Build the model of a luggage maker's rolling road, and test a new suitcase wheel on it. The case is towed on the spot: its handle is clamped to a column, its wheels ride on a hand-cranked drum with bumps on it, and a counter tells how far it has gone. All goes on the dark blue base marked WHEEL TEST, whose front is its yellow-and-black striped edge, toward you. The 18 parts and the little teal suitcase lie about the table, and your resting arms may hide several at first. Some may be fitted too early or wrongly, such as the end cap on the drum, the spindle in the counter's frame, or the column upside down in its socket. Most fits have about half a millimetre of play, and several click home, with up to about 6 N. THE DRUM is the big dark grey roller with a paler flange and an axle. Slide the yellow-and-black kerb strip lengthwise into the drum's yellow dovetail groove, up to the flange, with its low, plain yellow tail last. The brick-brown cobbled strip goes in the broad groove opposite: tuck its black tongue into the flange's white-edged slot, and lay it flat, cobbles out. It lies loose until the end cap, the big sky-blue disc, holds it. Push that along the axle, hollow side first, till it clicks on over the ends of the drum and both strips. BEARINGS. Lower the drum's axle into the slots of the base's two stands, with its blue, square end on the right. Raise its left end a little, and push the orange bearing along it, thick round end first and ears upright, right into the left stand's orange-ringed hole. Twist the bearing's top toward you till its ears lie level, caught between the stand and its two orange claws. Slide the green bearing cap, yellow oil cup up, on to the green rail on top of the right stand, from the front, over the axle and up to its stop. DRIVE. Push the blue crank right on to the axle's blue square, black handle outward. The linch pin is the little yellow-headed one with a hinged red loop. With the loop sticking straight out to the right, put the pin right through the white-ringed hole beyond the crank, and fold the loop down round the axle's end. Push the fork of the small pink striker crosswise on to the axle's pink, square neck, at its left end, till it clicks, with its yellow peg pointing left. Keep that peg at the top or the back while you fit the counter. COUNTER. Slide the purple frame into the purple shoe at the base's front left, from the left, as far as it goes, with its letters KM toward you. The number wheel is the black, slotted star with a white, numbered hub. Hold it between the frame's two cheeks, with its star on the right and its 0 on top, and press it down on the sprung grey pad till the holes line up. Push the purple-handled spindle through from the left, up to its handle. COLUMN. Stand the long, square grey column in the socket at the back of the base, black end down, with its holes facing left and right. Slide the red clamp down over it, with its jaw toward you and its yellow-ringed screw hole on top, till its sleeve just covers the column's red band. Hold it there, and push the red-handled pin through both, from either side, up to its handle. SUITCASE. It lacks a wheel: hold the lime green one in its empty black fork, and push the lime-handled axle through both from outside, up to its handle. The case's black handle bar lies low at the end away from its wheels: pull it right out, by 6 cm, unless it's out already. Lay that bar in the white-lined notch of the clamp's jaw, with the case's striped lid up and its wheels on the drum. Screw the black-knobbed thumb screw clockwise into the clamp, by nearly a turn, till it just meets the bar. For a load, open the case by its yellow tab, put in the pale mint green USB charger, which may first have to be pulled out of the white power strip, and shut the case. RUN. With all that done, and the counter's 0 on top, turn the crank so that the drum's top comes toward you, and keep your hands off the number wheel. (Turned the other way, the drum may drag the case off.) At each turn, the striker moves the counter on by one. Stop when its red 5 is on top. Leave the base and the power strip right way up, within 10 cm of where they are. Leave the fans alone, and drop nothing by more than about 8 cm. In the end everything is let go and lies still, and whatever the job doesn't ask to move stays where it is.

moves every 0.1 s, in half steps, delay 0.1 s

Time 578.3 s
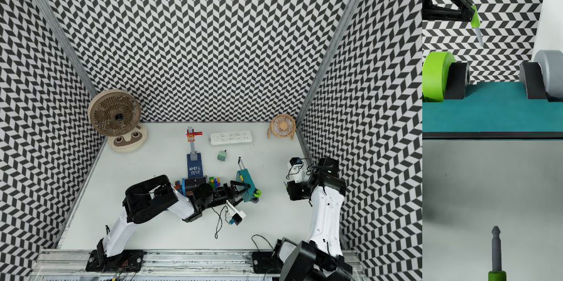C551 R578683333485589543598510514010 L538690334596500527500600499081

R503460504485564519490
R499464504487562520490
R495468505487560522490
R493470505488558524490
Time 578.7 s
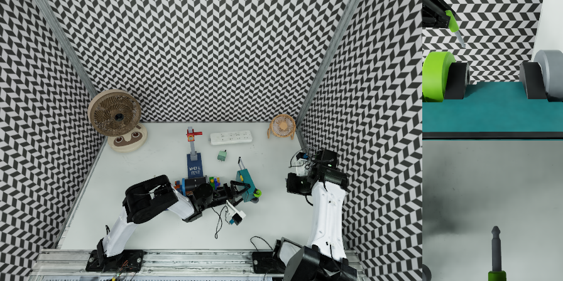C551 R575677334485590540597521487010 L538690334596500527500600499081

R491476505488556526490
R488478504488554528490
R484480504489552530490
R481480505489550532490
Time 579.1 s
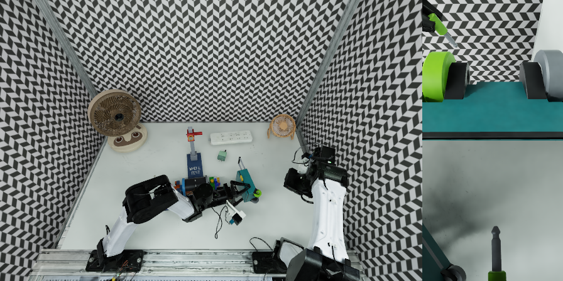C551 R572674333482591538587533463010 L538690334596500527500600499081

R479482505489548532490
R477484506487546534491
R477484506487546534491
R477484506485544535491
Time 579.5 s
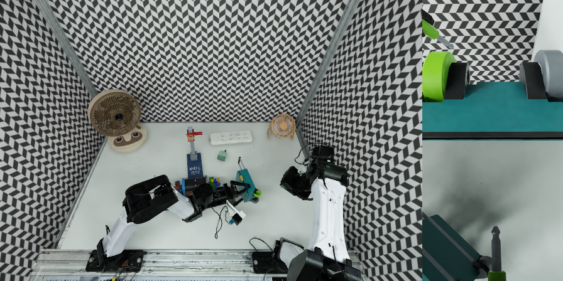C551 R568673332474590536570543443010 L538690334596500527500600499081

R476484504485544535490
R474484504483542535490
R474486504483542535490
R474486504481540535490
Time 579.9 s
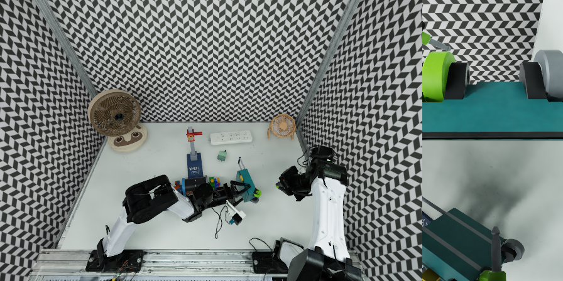C551 R563672331465587535548549427010 L538690334596500527500600499081

R476488504481540535490
R474488502479540536490
R476490502477538534490
R475490498475538534490
